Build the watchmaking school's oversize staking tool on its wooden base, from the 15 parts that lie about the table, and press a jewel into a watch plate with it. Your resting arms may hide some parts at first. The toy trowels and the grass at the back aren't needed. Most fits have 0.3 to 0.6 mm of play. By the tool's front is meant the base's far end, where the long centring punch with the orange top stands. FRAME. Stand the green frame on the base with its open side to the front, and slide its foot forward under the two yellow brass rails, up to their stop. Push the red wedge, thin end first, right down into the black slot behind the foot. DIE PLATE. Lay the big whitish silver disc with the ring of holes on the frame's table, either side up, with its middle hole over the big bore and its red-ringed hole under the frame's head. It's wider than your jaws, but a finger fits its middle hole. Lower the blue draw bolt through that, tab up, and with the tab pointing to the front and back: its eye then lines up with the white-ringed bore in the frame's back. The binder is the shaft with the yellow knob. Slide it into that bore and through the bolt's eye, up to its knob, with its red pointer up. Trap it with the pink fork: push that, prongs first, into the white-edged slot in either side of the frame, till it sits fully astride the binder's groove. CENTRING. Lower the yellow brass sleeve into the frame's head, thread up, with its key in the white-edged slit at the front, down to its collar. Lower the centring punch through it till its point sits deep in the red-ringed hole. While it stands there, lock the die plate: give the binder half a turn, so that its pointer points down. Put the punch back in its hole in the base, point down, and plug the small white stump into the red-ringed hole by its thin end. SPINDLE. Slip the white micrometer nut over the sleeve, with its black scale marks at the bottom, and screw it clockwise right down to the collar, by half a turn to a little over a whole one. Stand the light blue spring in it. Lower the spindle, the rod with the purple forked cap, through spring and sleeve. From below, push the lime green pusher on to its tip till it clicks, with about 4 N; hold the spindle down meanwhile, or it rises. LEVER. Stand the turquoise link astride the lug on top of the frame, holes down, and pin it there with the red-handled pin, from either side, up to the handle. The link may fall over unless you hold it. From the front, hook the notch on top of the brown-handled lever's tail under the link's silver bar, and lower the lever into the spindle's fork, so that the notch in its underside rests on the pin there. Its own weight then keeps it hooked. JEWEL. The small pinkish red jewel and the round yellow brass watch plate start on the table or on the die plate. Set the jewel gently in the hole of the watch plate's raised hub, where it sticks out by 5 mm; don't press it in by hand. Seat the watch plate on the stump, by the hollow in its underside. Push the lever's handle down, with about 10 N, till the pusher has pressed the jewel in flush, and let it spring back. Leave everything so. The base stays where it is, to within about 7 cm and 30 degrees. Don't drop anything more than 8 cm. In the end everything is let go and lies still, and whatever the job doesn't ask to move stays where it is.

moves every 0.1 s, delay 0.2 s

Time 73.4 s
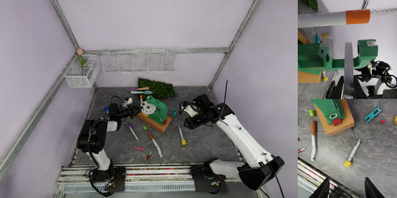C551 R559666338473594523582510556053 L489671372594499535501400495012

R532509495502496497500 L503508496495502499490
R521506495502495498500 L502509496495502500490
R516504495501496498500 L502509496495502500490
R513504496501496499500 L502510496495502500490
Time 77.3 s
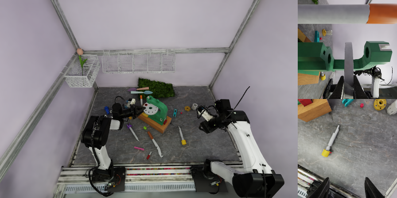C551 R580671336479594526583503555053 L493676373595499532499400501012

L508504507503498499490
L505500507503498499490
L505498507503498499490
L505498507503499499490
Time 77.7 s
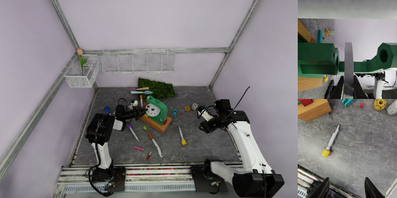C551 R580671336479594526583503555053 L497681373595500532499400502012

L505500507
L504499507
L504498506502500499490
L504496506
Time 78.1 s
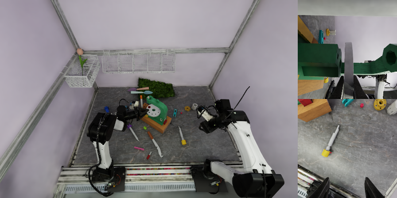C551 R580671336479594526583503555053 L498683373595500533499400503012

L503495506503500499490
L502494506503499499490
L501493506503499499490
L501493506503499499490
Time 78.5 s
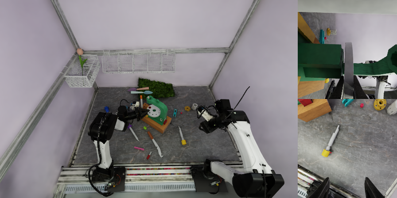C551 R580671336479594526583503555053 L499684373595501532499400504012

L501493505503500499490
L501493505503500499490
L501494504503500499490
L500497503
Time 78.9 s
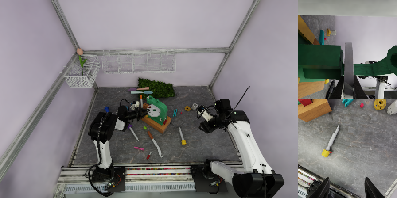C551 R580671336479594526583503555053 L499682374595500533499400502012

hold
hold
hold
hold
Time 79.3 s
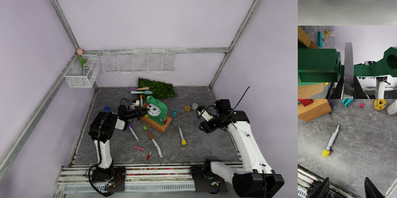C551 R580671336479594526583503555053 L499682375595499533498400501012

L500500500
L500501500
L500504500
L500506499
L500507499
L500507499
L500505499
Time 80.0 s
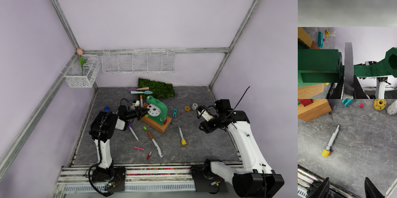C551 R580671336479594526583503555053 L499683375595499533498400501012

L500504499
L499502499
hold
L500501499
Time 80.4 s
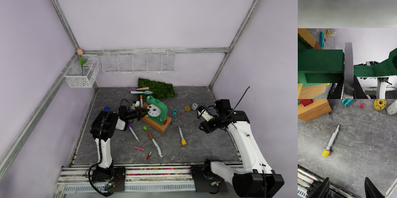C551 R580671336479594526583503555053 L499684375595499533498400501012

L500502499
L500502499
L499502499
hold
hold
L500501499
L500502499
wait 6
L500500499500500500527
L500500499500500500526
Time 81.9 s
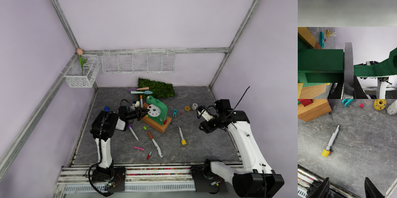C551 R580671336479594526583503555053 L499685375595499533498400501015

L500500500500500500520
hold
hold
L500502500
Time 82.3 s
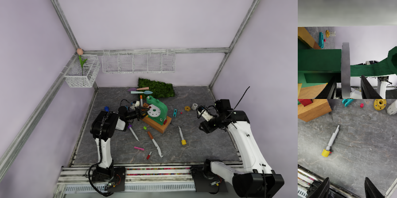C551 R580671336479594526583503555053 L499684375595498533498400499037

L500502500
hold
hold
hold
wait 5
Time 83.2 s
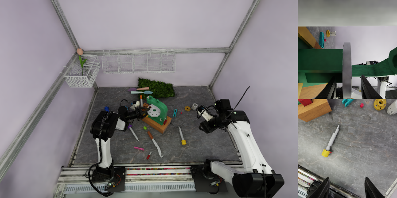C551 R580671336479594526583503555053 L499685375595499533498400500037

hold
L497499499
R499500500 L494499498
L490499496501501500500
L486497494
L479496494502502500500
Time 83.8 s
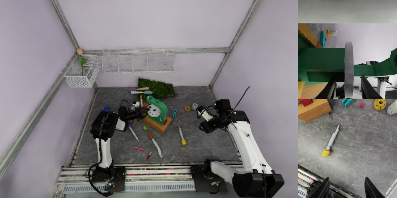C551 R580671336479594526583503555053 L498686374595500533499400502037

L475494492503502500500
L468493490505499502500
L463494488506495504500
L461493485507489507505
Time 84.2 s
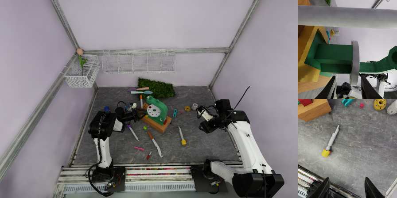C551 R580671336479594526583503555053 L489689373594502535500400506037

L460495484508484510505
L473496488507488509500
L473499488507486511500
L470502487505484513500
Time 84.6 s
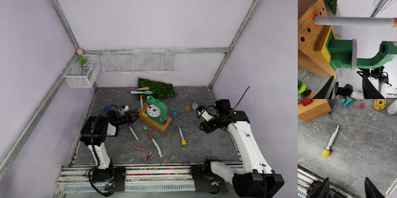C551 R580671336479594526584503555053 L478688367588507547505400504042

L474503487504486511500
L471503490504486513507
L468507492503485515507
L462511491501482518500
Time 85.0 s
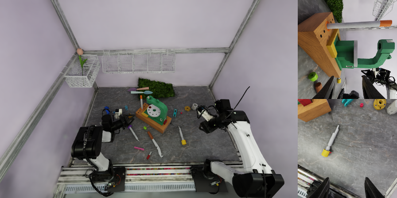C551 R580671336479594526584503555053 L471688363580513559515401502045

L461510492502482520500
L462513496500484522500
L462516499498484523500
L462517502497485524500
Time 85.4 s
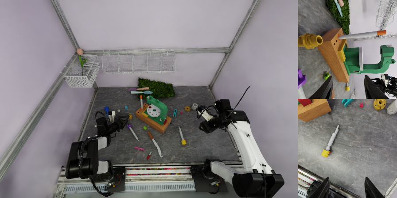C551 R580671336479594526584503555053 L458689361562526574533406505048

L462514505497486525500
L460510509498487526500
L459505512498488527500
L459503514498489528500
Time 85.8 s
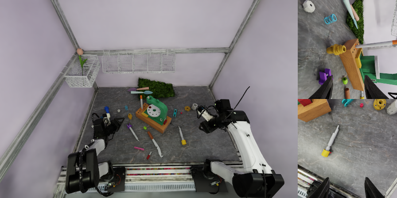C551 R580671336479594526584503555053 L449695361547540579549414515048

L459503515497490528500
L460503517496491528500
L461505519494491528500
L461508522493492528500
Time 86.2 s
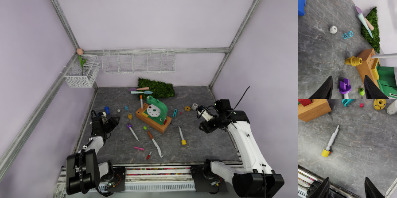C551 R580671336479594526584503555053 L438698365527552581566429524048

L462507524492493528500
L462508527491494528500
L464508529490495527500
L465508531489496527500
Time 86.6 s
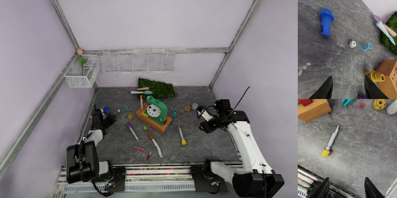C551 R580671336479594526584503555053 L427703371507565576579450536048

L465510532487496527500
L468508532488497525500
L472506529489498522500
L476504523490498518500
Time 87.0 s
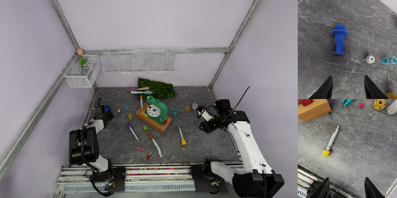C551 R580671336479594526584503555053 L418708382488573567586474543048

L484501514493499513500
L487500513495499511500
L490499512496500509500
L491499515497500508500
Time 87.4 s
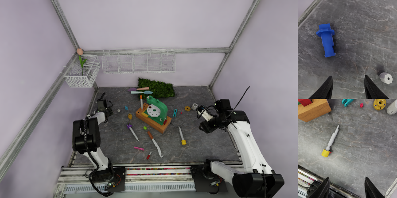C551 R580671336479594526584503555053 L413710387478576561588489546048

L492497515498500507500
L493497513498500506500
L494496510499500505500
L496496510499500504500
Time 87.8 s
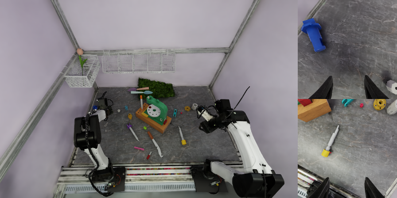C551 R580671336479594526584503555053 L411712391474577558588495546048

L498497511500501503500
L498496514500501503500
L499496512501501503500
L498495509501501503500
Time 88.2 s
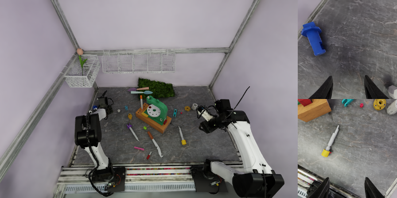C551 R580671336479594526584503555053 L410712392473577558588497547048

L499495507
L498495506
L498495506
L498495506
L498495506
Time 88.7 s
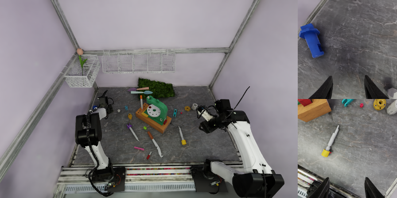C551 R580671336479594526584503555053 L410712393472577558589497546048

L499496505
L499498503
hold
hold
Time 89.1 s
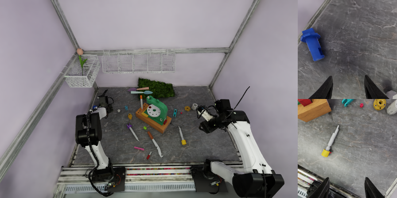C551 R580671336479594526584503555053 L410711395471576558589499546048

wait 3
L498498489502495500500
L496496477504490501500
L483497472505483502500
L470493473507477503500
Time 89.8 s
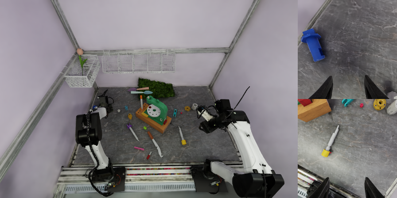C551 R580671336479594526584503555053 L409712393469576557588500548048

L457487488510474504500
L451489494510473504500
L461491496508479503500
L469495506506483502500
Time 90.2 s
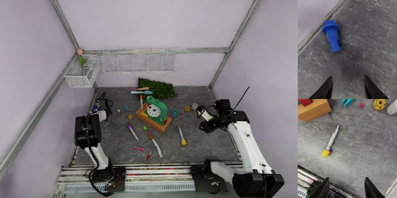C551 R580671336479594526584503555053 L399712387454572552575501566048

L476498513505487501500
L477499516504488501500
L479500510503490500500
L484500507502492500500
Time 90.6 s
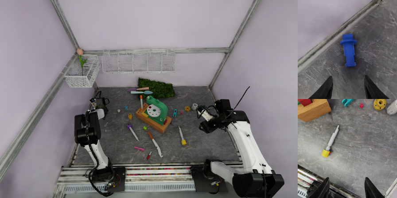C551 R580671336479594526584503555053 L392711393447569550568500574048

L488500504501494500500
L491501504500495499500
L492502503500496499500
L492503502500496499500
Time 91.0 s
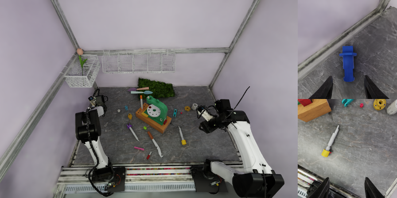C551 R580671336479594526584503555053 L389710397444567549565498576048

L492504501499496499500
L492504502499496499500
L493503500500496499500
L494503497500496499500
